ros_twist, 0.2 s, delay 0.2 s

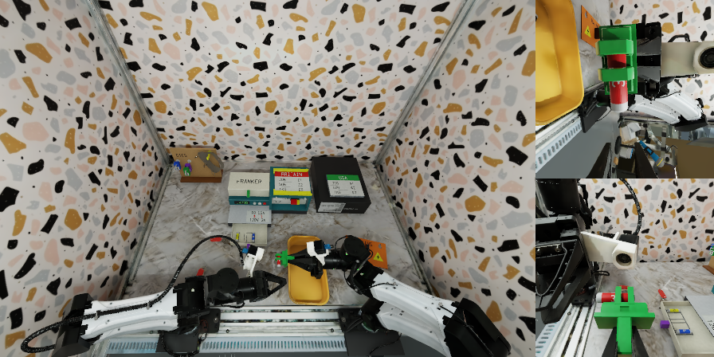R 140 -29 210, 3 100 -5, 100 -3 -1, 11. L 69 7 219, 20 -95 -25, -3 -26 96, 20. Camera -100 59 905, 63 -2 -78, -1 -100 2

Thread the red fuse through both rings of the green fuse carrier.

right_twist: {linear: {x: 0.000, y: 0.000, z: 0.000}, angular: {x: 0.00, y: 0.00, z: 0.00}}
right_gripper: {position: 0.004}
left_twist: {linear: {x: 0.004, y: -0.018, z: 0.003}, angular: {x: 0.00, y: -0.03, z: -0.02}}
left_gripper: {position: 0.005}
